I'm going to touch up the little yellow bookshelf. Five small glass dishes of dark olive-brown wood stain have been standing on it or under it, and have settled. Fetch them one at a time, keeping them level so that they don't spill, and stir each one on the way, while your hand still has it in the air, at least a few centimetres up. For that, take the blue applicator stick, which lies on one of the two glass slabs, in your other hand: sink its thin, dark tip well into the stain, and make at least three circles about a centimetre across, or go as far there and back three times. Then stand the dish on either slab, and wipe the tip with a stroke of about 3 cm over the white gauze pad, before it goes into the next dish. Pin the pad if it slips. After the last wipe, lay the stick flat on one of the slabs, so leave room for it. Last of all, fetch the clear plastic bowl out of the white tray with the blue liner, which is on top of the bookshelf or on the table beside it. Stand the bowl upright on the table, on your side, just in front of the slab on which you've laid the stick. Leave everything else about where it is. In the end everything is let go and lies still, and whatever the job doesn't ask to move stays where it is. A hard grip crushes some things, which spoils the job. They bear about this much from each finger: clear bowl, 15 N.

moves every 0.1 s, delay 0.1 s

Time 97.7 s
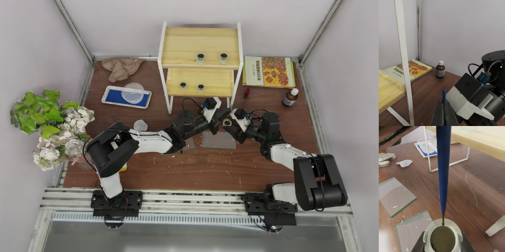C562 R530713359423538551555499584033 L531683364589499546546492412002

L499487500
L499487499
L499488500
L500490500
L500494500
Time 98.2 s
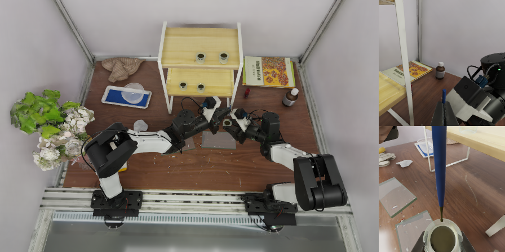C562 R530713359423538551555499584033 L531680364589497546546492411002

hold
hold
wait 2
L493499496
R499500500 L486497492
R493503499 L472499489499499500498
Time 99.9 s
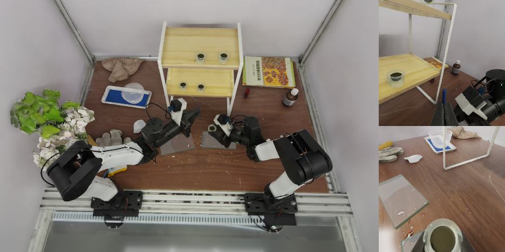C562 R514723357420540544548500588033 L500680363578499562561483423002

R492511502502502501500 L462528511491488503498
R491516501 L455531512490486503498
R493512500 L465528510491489503498
R494508501 L465528510491490502498
R496506503503501502500 L463530510490489502498
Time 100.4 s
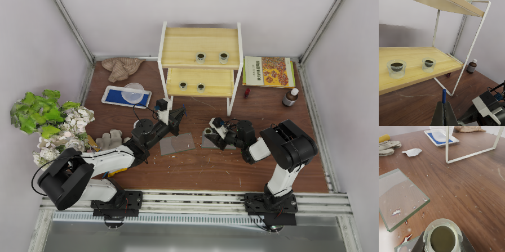C562 R511729358420540545549500587033 L486685368568504573572478434002

R496510502 L455533511489487503498
R496508501 L466528507490490503498
R496502501 L466528507490490502498
R497501500 L463531507489489502498
R497503500 L455535509488487503498
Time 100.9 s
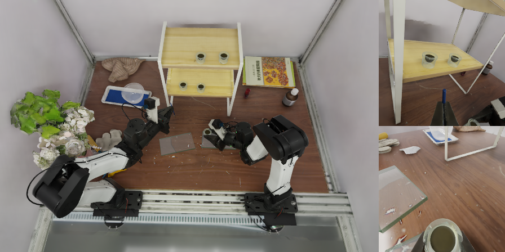C562 R511733358420539545549500587033 L473689372558509581580473446002

R497503499 L466530505490491503498
R498503499 L467530505490491502498
R499503498 L465531505489490502498
R499503498 L457534507488488502498
R499503498 L467529503490492502498
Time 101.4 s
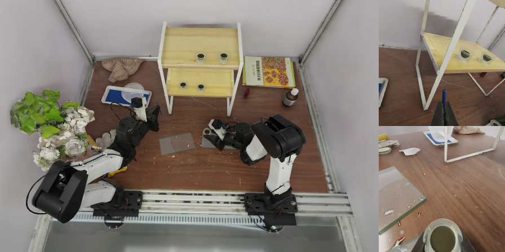C562 R510733359419538546549498587033 L456695377542517589588470464002

R499503498 L469531502490493501498
R499503498 L468533501490493501498
R499503498 L464535502489492501498
R500503498 L474532500490495501498
R501503498 L481534498491498501498
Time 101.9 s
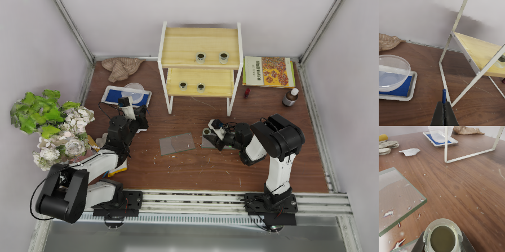C562 R510733359420537546549498587033 L444700380530522593592468477002

R501503498 L484535496492500501498
R501503498 L484535496493500500498
R501503498 L486528496495501500498
R501503498 L490521496
R501503498 L494515496
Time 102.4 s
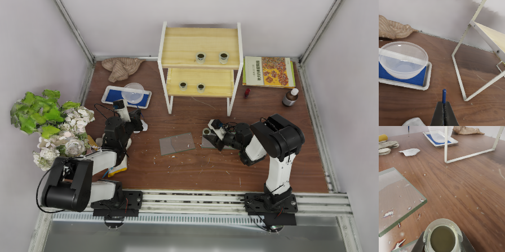C562 R510733359420537546549499587033 L436708380526529592593466484002

R501503498 L496515496
R501503498 L497516495499502501498
R501503498 L495518495498502502498
R501503498 L494519494498502502498
R501502498 L494518495498502502498
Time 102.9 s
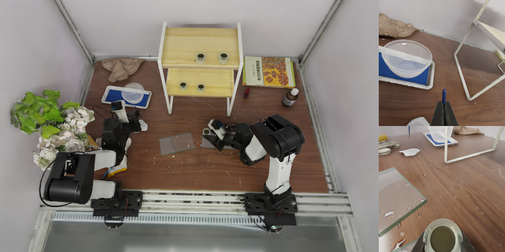C562 R510733359420537546549498587033 L434711381527528592593466484002

R501502499 L496515495498502502498
R501503499 L499514495498502501498
R500502499 L500511494
R500502499 L500512494498502501498
R501502499 L499513494498502501498
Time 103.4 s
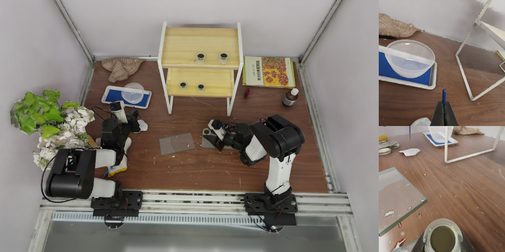C562 R510733359420537546549498587033 L433711381527528592593466483002

R501502499 L499513494497502501498
R500502499 L500512495497501501498
R500502499 L501506497
R500502499 L500503499
R500502499 L500502499
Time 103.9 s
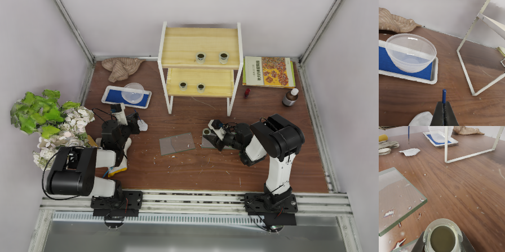C562 R510733359420537546549498587033 L433714380528530591593466483002

R500502499
R501502499
R501502499
R500502499
R500502499
R500502499
R500502499
hold
R500501499500500499514
R500501500500500499513
R500498501501500500509
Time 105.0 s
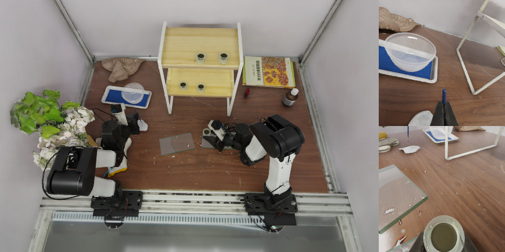C562 R510734357420539545548500587045 L433715379528530591593466483002

R501497503
R501497503
R501497503
R501497503
R501497503
R501497502
R501496501
R505492499
R509487497
R511474496
R510460497503499502500
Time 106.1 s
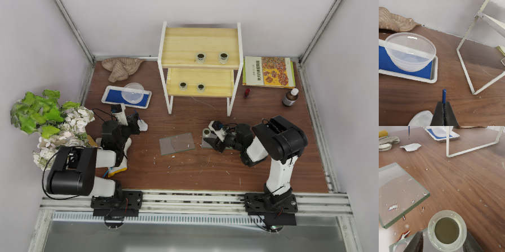C562 R512734356421542545550501587045 L433715379528530591593466483002

R496450500505497502500
R485449502505496502500
R469466505503494499496
R458478508502493498500
R456486510502494498500
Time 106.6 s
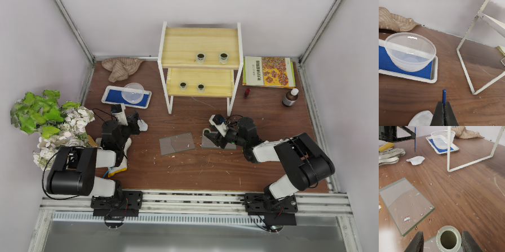C562 R509720356420542543548501588043 L433715379528530591593466483002

R456490512502496498495
R455491514503497498495
R451489516504497499500
R463486515505498501500
R463486515505498502495
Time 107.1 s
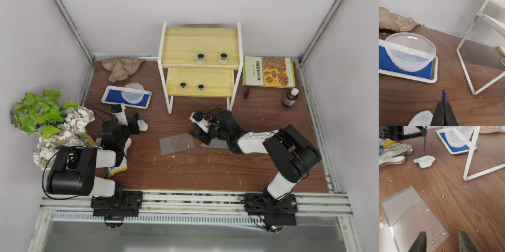C562 R491721358421550535541501591038 L433715379528530591593466483002

R460486514504497502495
R449485515504496502500
R458484513505496503500
R460485512505497502495
R459487513504497502495
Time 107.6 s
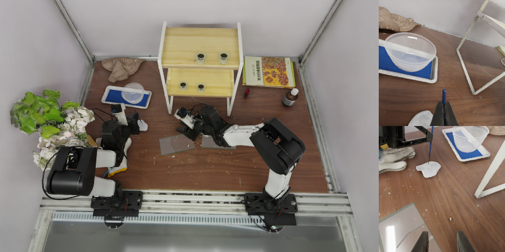C562 R480721361421553531538501593032 L433715379528530591593466483002

R449486514504495501500
R458486511504496503500
R459487510504496502495
R457489510503496502495
R448488513503495501500
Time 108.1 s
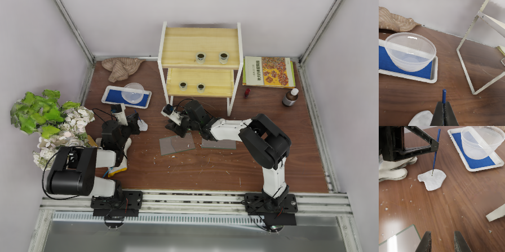C562 R465721365422557527534501594025 L433715379528530591593466483002

R458488510504495502500
R459492508504496502500 L500501500
R458496509503496502500 L500503500
R455497510504495502500 L500504500
R457503508504496503500 L501506501
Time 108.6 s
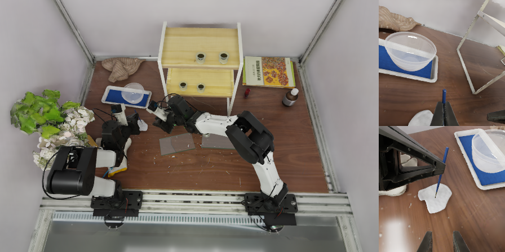C562 R452722368423560523530502595025 L433715379528531591593466483002

R465506506504497503500 L500504501
R468508507505497504500 L500503502
R475501506505498505500 L501499502503501500498
R478498506506498506500 L501497503504501500498
R479494506506498507500 L500496502504500500498
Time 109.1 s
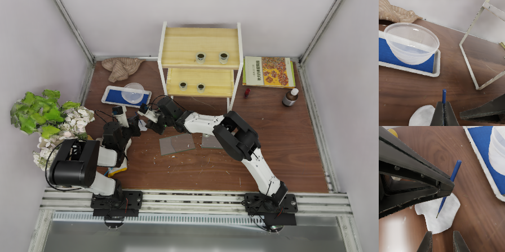C562 R444730369425563520528503596025 L433719379528533590593466484002

R478493507507498508500 L501497502503500500498
R478494506507498508500 L501497501
R478493506507498508500 L501497502
R478487507507498509500 L501497502
R479485508508498510500 L502498501
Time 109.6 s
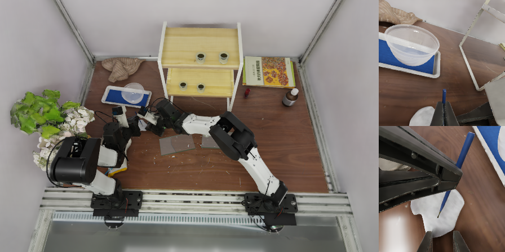C562 R443735369426565519528504596025 L433719379528531591593466483002

R480485508508499510500 L502498501
R480488507508499510500 L502498501
R481489507507498509500 L502498501
R482488506507498509500 L501498501
R483488505506498508500
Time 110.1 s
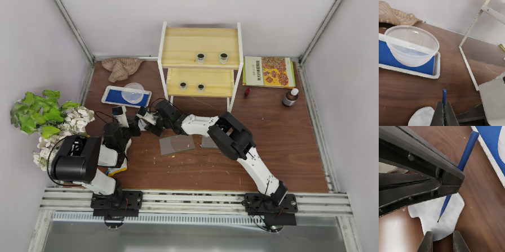C562 R442735369425564520528503596025 L433719379528530591593466483002

R483487505506498508500
R483487505506498508500
R483487505506498508500
R485488504506498507500
R489488503505499506500
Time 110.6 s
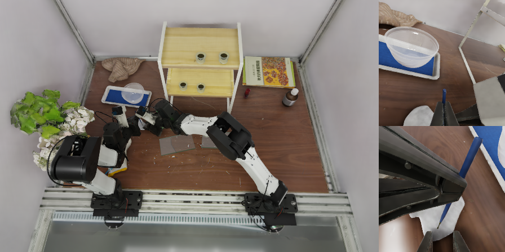C562 R440735370424562521528502596025 L433719379528530591593466483002

R492488502504499505500
R495490503503499504500
R497493502502500502500
R499496501
hold
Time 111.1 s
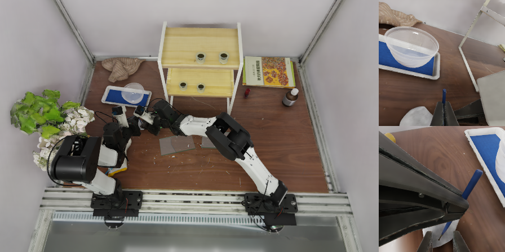C562 R437733371421557523527499596025 L433719379528530591593466483002

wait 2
R500498500 L499500500
R499496500 L498499501
R496493501 L495498502
R492491501 L492497503
R489493500 L491496503
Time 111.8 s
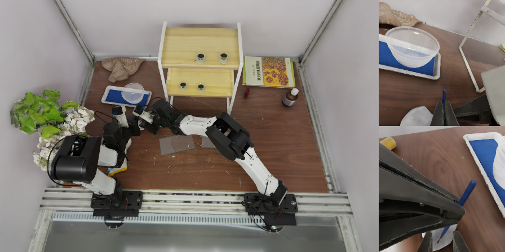C562 R436730372420555523527498596025 L431719380527531591593466484002

R488500498 L493494504
R492511497497500496500 L497492504502503501498
R495516496497500496500 L500493502501504501498
R500518496497501497500 L503494501501504501498
R503518497497501497500 L503495502502503501498
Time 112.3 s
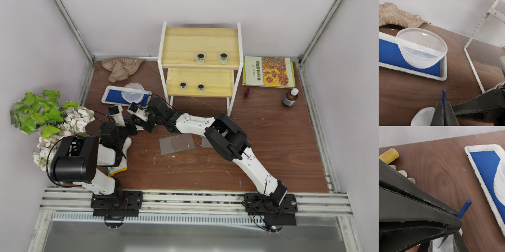C562 R432728372420555523526497597025 L429719380526531591593466485002

R505518498498501498500 L502496502502503501498
R506520499498501498500 L501497503502502501498
R506522498498501498500 L501498503502502501498
R507523498497501497500 L501500503502502501498
R507523498497501497500 L501501503503502501498
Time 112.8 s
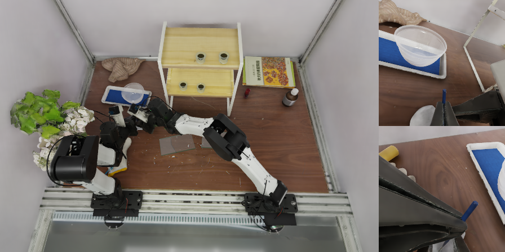C562 R431730372419555523525497597025 L429720380527532591593466485002

R507521498497501497500 L501500503503502501498
R507518498498501498500 L501500502503502501498
R507517499498501498500
R506516499498501497500
R506515499497501497500
